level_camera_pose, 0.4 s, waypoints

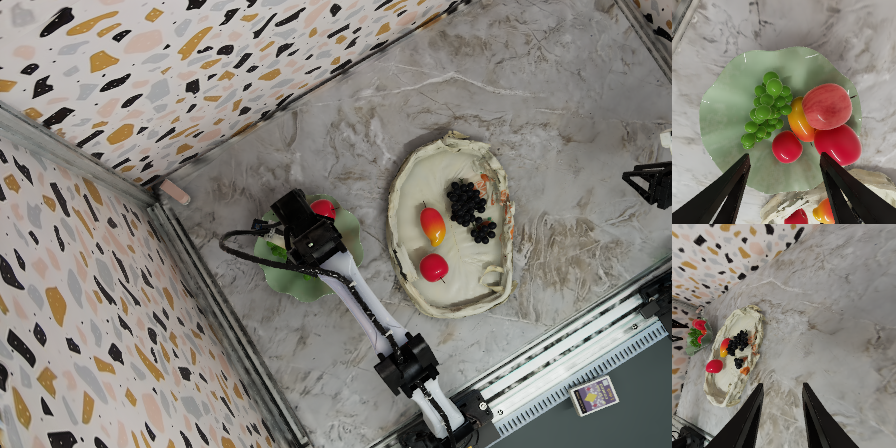R 594 1258 262, -64 64 42, 77 50 40, 38. L -55 1314 128, -13 99 8, 27 -4 96, 70. Camera 1430, 0 99 13, 100 0 0
R648814315436564542577550540038 L486829282487599508527496596070

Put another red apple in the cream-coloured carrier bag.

R648814315436564542577550539038 L492824290486596524493475597072
